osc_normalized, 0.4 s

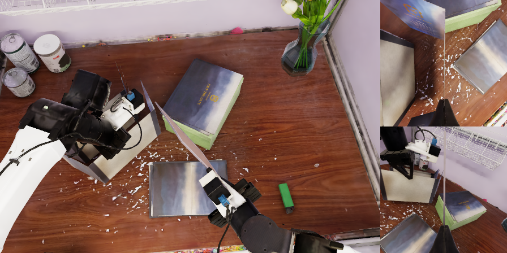R 198 -37 260, 83 52 -21, 56 -77 30, 2. L 306 172 191, 25 -24 -94, -69 -72 0, 1. Camera 9 -6 874, 43 2 -90, 1 -100 -2

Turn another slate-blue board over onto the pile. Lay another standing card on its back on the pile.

[-0.151, 0.107, -0.223, -0.436, -0.168, 0.034, 1.00, 0.000, 0.000, 0.000, 0.000, 0.000, 0.000, 1.00]
